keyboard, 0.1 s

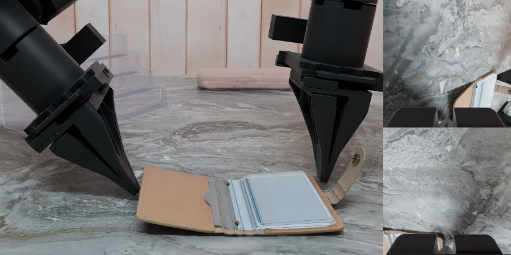R 119 167 425, -13 99 -3, 99 13 2, 0. L -53 171 401, 66 75 2, 75 -66 3, 0. Camera 187, 0 29 96, 100 0 0

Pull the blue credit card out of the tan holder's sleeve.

R> a4
